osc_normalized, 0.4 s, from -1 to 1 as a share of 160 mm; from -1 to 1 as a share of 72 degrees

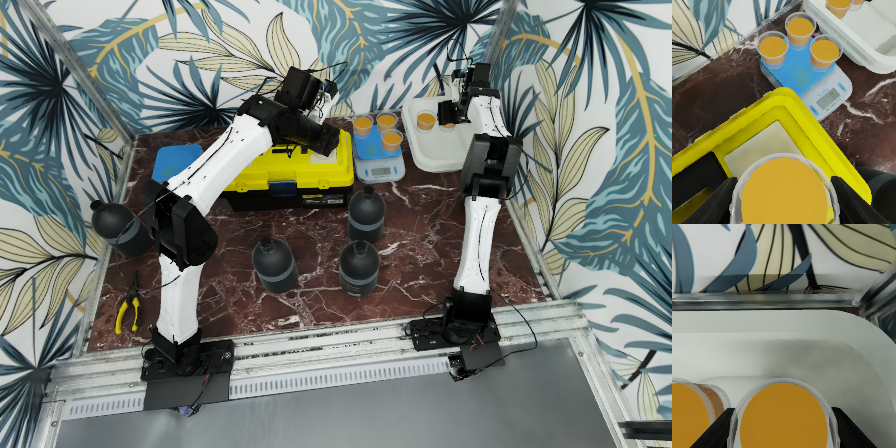R 635 -453 71, 64 -1 -77, -1 -100 0, 62. L 434 -48 228, 49 -40 -77, -63 -78 0, 62. Camera -181 -28 852, 51 -4 -86, -10 -99 -2

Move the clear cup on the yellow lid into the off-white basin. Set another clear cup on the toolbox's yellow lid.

[-0.001, -0.004, 0.000, -0.002, 0.001, -0.002, -0.71, 0.001, -0.004, 0.004, 0.001, -0.006, 0.001, -0.92]
